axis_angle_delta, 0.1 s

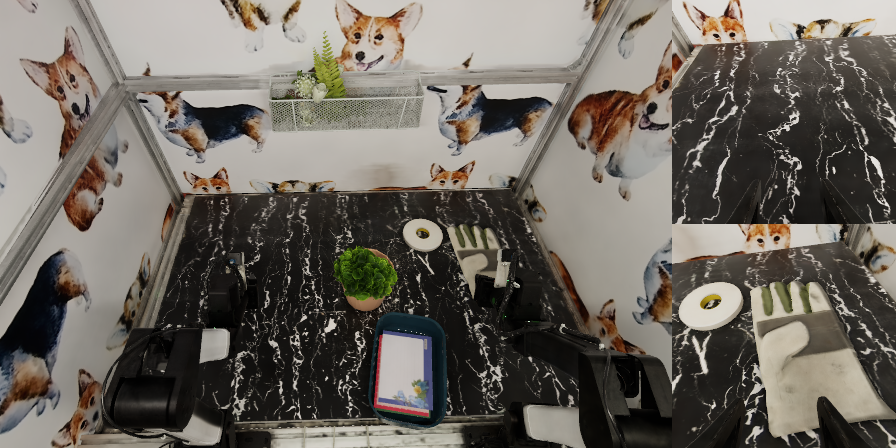R 350 -334 91, 84 -9 -54, -14 -99 -5, 54. L 378 301 80, 88 3 -47, 0 -100 -6, 44. Camera -121 66 894, 64 -1 -77, -2 -100 -1

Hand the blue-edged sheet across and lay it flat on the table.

right position: -4.9 4.0 3.9; rotation: 0.19 0.98 -0.06 13.4; gripper: 5.3
left position: -4.2 -2.6 2.7; rotation: -0.05 0.38 -0.93 7.5; gripper: 3.2
